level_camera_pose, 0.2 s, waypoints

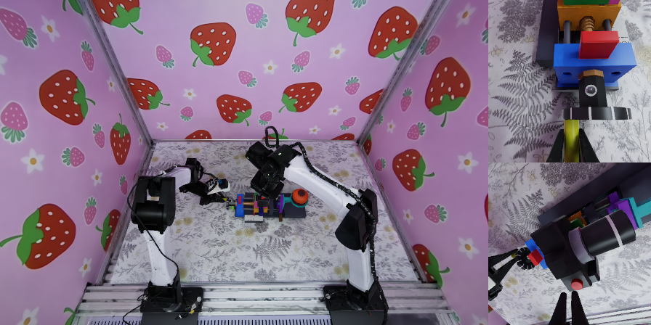R 66 707 436, -15 98 14, 84 20 -51, 5. L -96 839 490, 72 70 -1, -3 2 -100, 13. Camera 883, 0 77 64, 100 0 0
R516677359485598514584520449005 L476710372572570499497502400013

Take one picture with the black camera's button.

L475705376573569504499507400000
